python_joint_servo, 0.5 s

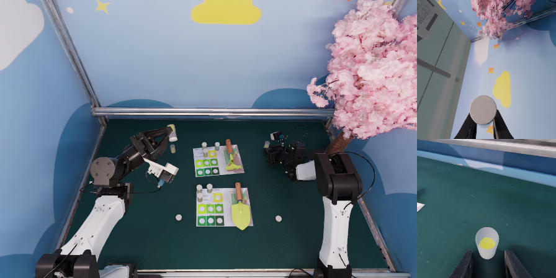R joints 2 132 68 37 -21 -11, 560 -231 15, 82 37 -43, 41 -91 -1, 37. L joints -1 68 40 61 52 83, 311 166 405, 50 -79 35, 47 -9 -88, 19. Camera -129 64 895, 65 -1 -76, 0 -100 1
right.servo_j([0.035, 2.312, 1.187, 0.648, -0.364, -0.190])
right.gripper.move(0.037)
left.servo_j([-0.020, 1.188, 0.706, 1.071, 0.900, 1.449])
left.gripper.move(0.019)

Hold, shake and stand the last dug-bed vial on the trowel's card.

right.servo_j([0.043, 2.338, 1.219, 0.666, -0.351, -0.184])
right.gripper.move(0.038)
left.servo_j([-0.090, 1.626, 1.016, 0.605, 0.688, 0.777])
left.gripper.move(0.006)
